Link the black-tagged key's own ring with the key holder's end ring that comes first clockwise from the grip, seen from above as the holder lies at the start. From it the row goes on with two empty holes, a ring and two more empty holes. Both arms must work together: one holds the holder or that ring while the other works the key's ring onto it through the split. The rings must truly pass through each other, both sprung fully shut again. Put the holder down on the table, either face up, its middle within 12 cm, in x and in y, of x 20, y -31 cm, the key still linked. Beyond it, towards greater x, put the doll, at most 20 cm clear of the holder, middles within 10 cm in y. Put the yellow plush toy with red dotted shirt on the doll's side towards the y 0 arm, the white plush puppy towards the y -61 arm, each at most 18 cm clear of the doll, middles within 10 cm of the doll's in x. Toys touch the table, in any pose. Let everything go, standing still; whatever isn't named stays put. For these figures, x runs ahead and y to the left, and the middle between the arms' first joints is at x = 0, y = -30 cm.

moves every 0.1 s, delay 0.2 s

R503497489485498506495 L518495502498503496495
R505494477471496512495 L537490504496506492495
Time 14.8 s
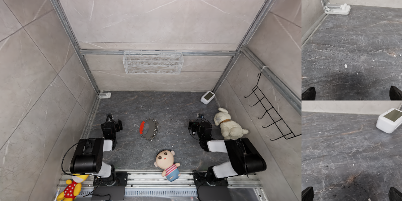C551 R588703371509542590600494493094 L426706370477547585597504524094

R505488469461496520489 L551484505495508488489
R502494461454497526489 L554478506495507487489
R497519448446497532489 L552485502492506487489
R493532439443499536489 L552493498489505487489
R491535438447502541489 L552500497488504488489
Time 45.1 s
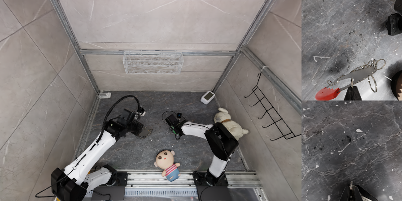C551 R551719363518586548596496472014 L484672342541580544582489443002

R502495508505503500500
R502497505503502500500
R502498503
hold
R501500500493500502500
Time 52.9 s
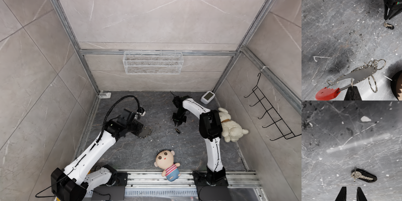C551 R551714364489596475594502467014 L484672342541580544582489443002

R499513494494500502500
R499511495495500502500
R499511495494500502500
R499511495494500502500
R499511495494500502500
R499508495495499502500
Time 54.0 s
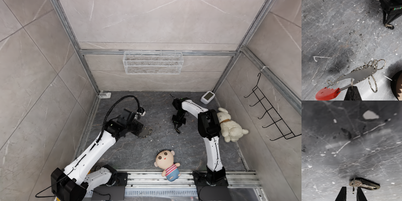C551 R551719362487594469594502467014 L484672342541580544582489443002

hold
hold
hold
hold
R501501501
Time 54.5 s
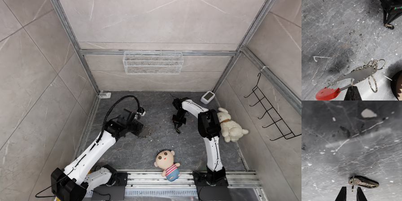C551 R551719362487594469595502467012 L484672342541580544582489443002

R501502501
R501502501501500499495
R501502501501500499495
R501501501501500500494
R501501501501500500495
R501501501
R501501501
R501501501
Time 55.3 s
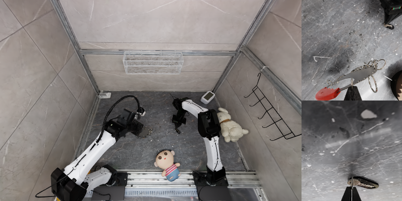C551 R551719362487594469595502467003 L484672342541580544582489443002

R501501501
R501501501501500499505
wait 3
R500499501
R500496501
R501491500502501499500
R502485499504501499500
R504477497508501498500
R506469497511501496500
R506462497514501496500
R506459498516501496500
R505464496516501495500
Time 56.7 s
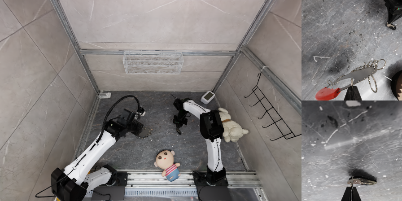C551 R553714360489596475594502467003 L484672342541580544582489443002

R504468495515501495500
R502478498511501496500
R501485501508501497500
R499490503505502498500
R498491501503501499500
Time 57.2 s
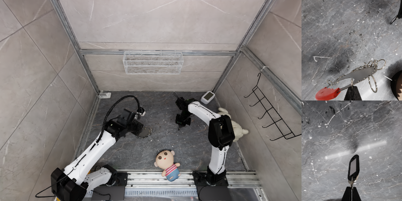C551 R556706358494599489595503468003 L484672342541580544582489443002

R498490501503501500500
R497490500
R498490500
R498492500
R500495500
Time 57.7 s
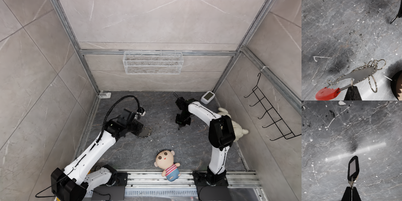C551 R555704359494599491594503467003 L484672342541580544582489443002

hold
hold
hold
R498498499501496508500 L514501496499502501500
R496497498502493517500 L529501491499504501500
R493496497505489524500 L541502487499504500500
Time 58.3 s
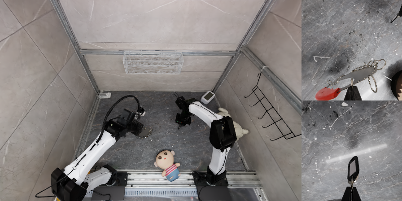C551 R555703359494600492594503467003 L484672342541580544582489443002

R491495500507487529500 L543502488499502499500
R487494503511485531500 L543504495498497497500
R483494504513483532500 L545504502498494495500
R482493505516483532500 L546508513495488491500
R482491506518483531500 L547512520492483488500
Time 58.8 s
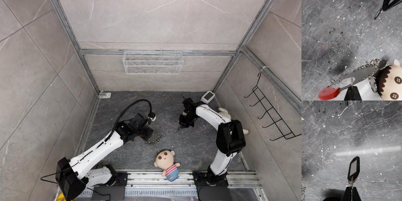C551 R555703355465594496592534479003 L503675334544582535576486437002

R482489506521483531500 L547515528489479486500
R482488507523483530500 L547516531487477485500
R480487507525483530500 L547517531486477484500
R478486508526483529500 L548517529485478484500
R473486508524484528500 L543517526487482486500
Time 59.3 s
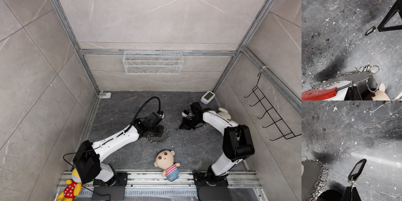C551 R552702354441580504580560499003 L518683343546582534585470457002

R468485508523486526500 L538517524488485488500
R466486507520487523500 L529517520492490491500
R465486505517488521500 L522517519495494494500
R472486505513491517500 L514512513498497496500
R482488505509493513500 L509507508
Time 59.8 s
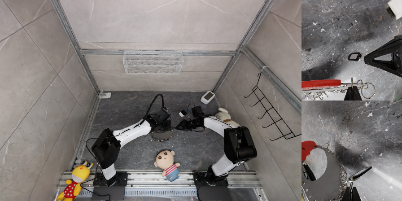C551 R543701354422561509562575523003 L532690352550581532587456477002

R490492504505496509500 L504503505
R493494503504497507500 L503503504
R494496502503497506500 L503503504
R495497501502497506500 L502504503
R496498500501498505500 L501504502
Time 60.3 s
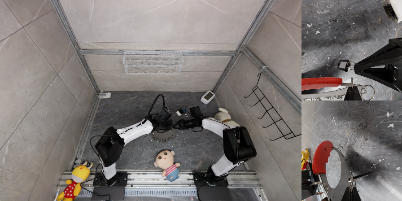C551 R540699355418557510557577529003 L533691352551580532586454477002

R497501499500498503500 L500502501
R499503499 L499502501
R500504500
R501503500
hold
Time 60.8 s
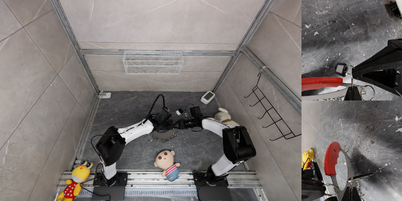C551 R539698355415553509553579531003 L534692353551580532586454478002

hold
hold
L499504498498498500500
L498506497497496499500
L499508498496495499500
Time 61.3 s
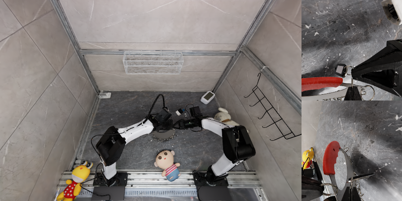C551 R539699355415553509552579531003 L533692353551580532586453478002

L500510499495494498500
L501510499496495499500
L501510499497497500500
L501509499
L501508499
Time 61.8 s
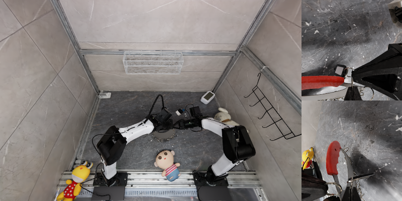C551 R539699355415553509552579531003 L534693354551580532586451485002

L501506499
L501503498
L500502498
L500502498
L500502498
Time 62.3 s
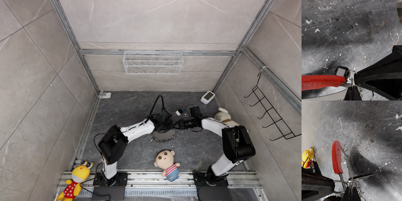C551 R539699355415553508553579531003 L534695354551580531586451487002

L500502498
L500502498
L500502498
L500502499
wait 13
L499501498500502493500
L498503497500504485500
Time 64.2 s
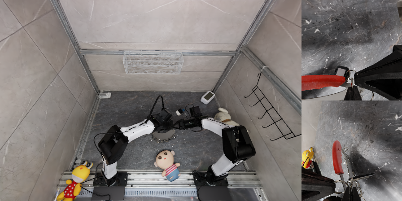C551 R539699355416553509553579531003 L534695354551580532586451486002

L499501496500505479500
R498496500 L497495500500505476500
R498495500 L500488505502503482500
R499495500 L509476508504503484500
R499496501 L516468508507503487500
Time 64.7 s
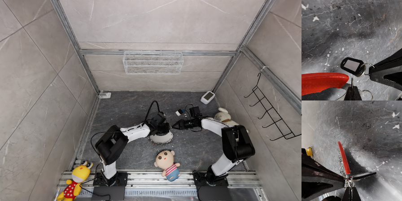C551 R539700355417554508554579530003 L530705351562574525578438488002

R499496500 L513471507506502490500
R499496500 L511476505505502492500
R499497500 L509479504504501494500
R500498500 L509480504504501494500
L508480504504501494500
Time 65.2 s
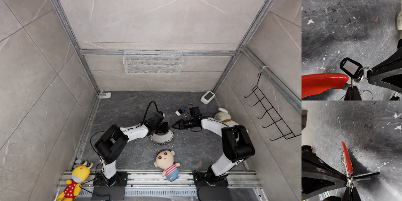C551 R539699355416553508553579531003 L532702352567569526573434486002

L507480505504501494500
L507481505504501495500
L507481504504501495500
L506482504504501495500
L505483504504501496500
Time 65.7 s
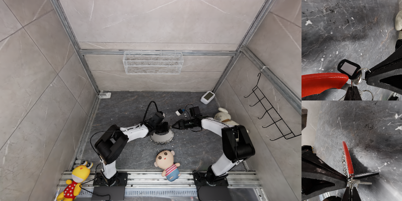C551 R539699355416553508553579531003 L533701353568568526573433485002

L504484503503501496500
L503488503502501498500
L503490502
R500502499 L504491502
R500503498 L503493503
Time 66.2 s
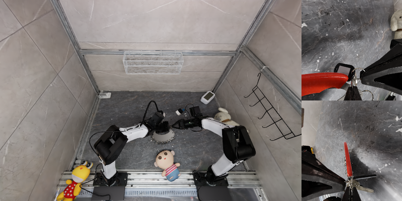C551 R539698356415553509553579532003 L534699353570566526571431484002

R500503498 L502494503
R501503497 L501496503
R500503497 L500498503
R500503497 L499502502
R500503497 L499502502
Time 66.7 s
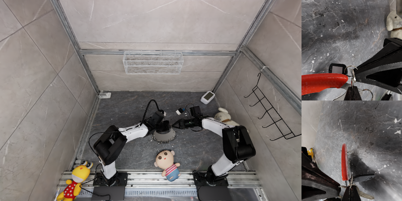C551 R539698356415553510553579532003 L535697353571565526570430483002

R500503497 L499502502
R500503497 L500502501
R500503498 L500502501
R500503498
R500503498
R500503498
R500502498
R500502498
R500502499 L498499500501499506500
R500502499 L496497498502498512500
L495495499503498517500
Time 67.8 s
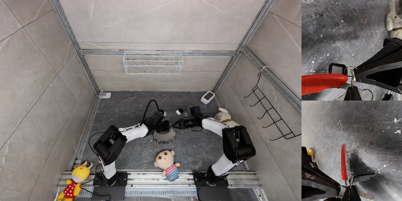C551 R539698356416553510553579532003 L535697353571565526570431482002

L493494499503499519500
L493497494502500519500
R499499502 L493502489500502520500
R499499502 L487515487497501519500
R500499503 L483524488494500516500
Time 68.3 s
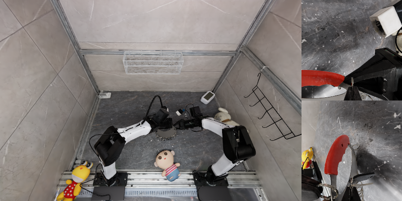C551 R539699355416554508553579530003 L538687356561571536579444476002

R500499503 L482530487492499514500
R500499503 L483530486491500512500
R500499503 L485529486491500511500
R500499503 L486528486491500510500
R500499502 L487526487491500510500
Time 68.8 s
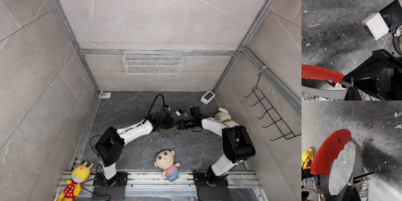C551 R539699355416553508553579531003 L536687356557573537582449476002

L489524488492500508500
L491520490493500507500
L494512493496500504500
L497505496
L499502498
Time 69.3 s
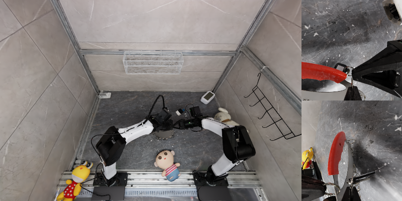C551 R539699355416553509553579531003 L533693353551580532586454479002

hold
hold
hold
L501498501
L501497501
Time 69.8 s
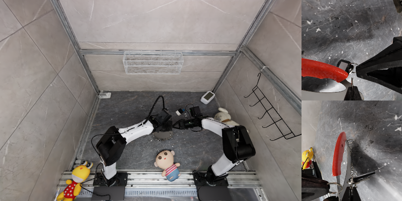C551 R539699355416553509553579531003 L533694352550581531587455479002

L501497501
L501497501
R499500506 L500497507
R497500512 L499496513
R495499517 L498496518
R494496521 L497496522500500498500
R494494521 L497495524
R494495520 L497494523500501499500
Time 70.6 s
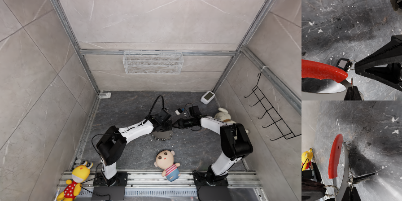C551 R538700359416553508553579530003 L532695355550581532587454481002

R495497514 L500494516
R496497511 L501494513500501499500
R496498509 L502495512499500498500
R496497508 L502495511
R496497507 L502495512499499498500
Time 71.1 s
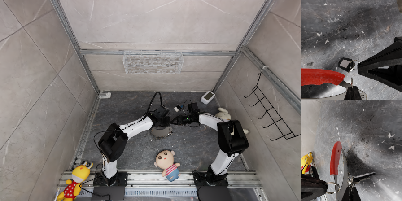C551 R537700365416553509553579531003 L530695361549581532587454483002

R496497507 L501494512499499497500
R496498508 L502494512498499497500
R496498506 L502495511498498497500
R497498503 L504496509498498497500
R497498501 L505497506498498497500
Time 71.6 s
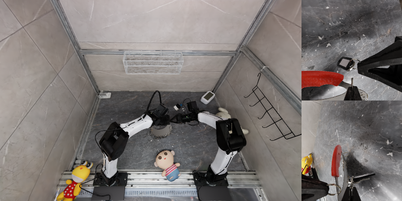C551 R537699368415553509553579531003 L530695363549581532587453485002

R497497501 L506498506498497497500
R497497501 L505497506499498497500
R497497501 L505496506
R498498501 L505494506
L505494506
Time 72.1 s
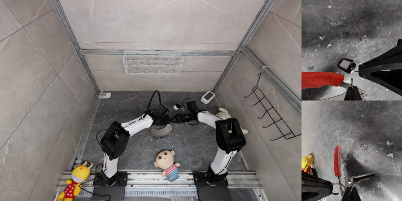C551 R536699368415553509553579531003 L530696364549581531587452488002

L505494506
L505494506
L505494506
L504494505
L502495504
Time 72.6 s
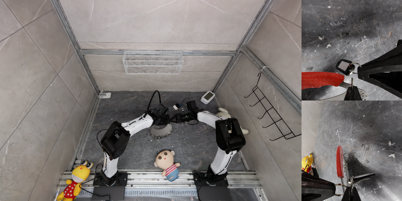C551 R536699368415553508553579531003 L531696364550581531587451488002

L500498502
hold
hold
hold
hold
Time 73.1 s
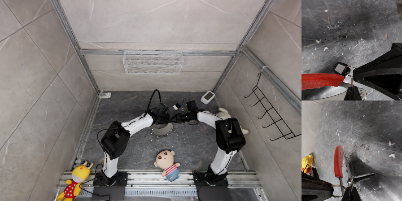C551 R536699368416553509553579531003 L531695365551580532586450488002

hold
L499501501498498500500
L499501502497497499500
L499502503498497499500
L500502502
L502502501
L503501501
L502501501
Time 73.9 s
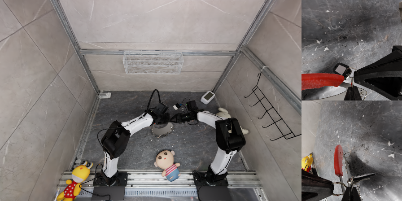C551 R536699368416553509553579531003 L531695366551580532585449491002

hold
hold
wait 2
L502499500
L502499500
L502500500
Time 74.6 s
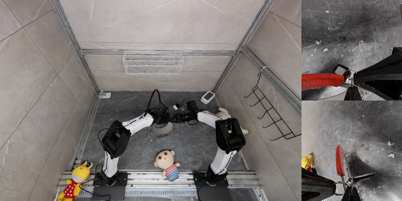C551 R536699368416553509553579531003 L532695367551580532585449491002

L502500500
L502501500
L502501500
L502501500
hold
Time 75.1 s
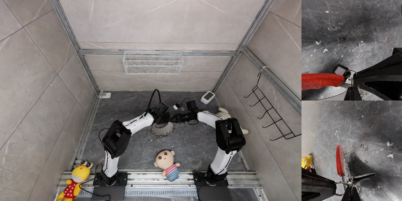C551 R536699368416554509554579531003 L532696367551580531586449492002

L499503499500500501500
R500499500 L497505498500501502500
R500498501501500501500 L496506497500501503500
L495508496500502504500
L493509496500502505500
R500498501 L491511495500502505500
L490512495500503506500
L488513496500503507500
R501499499 L487514495500504508500
L486515494500504509500
R501499499499501500500 L485516494501505510500
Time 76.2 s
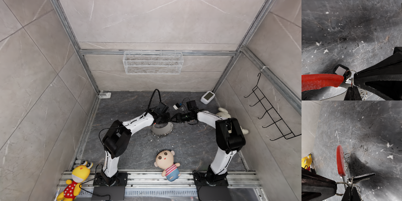C551 R536699369416553509553579531003 L532696367550580532586450489002

R502500499 L484517494501505510500
R502500499 L485516494500504509500
R501500498 L485516494499503508500
R501500498 L485516494499501508500
R501500498 L485516494498501508500
